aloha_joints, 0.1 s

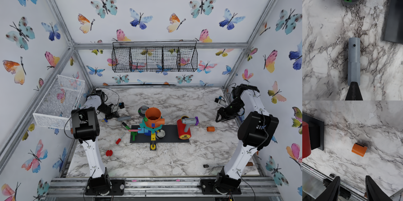R joints -17 116 104 -90 -15 -36, 336 -364 134, -11 32 -94, 27 -90 -33, 46. L joints 10 125 95 -59 31 88, 422 293 50, 10 -49 -87, -98 -19 0, 0. Camera -114 60 881, 63 0 -77, -1 -100 0
[0.168, 2.178, 1.666, -1.037, 0.533, 1.528, 0.00, -0.302, 2.026, 1.821, -1.569, -0.257, -0.629, 0.50]

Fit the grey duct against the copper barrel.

[0.168, 2.178, 1.666, -1.037, 0.533, 1.528, 0.00, -0.291, 1.980, 1.762, -1.460, -0.257, -0.903, 0.51]
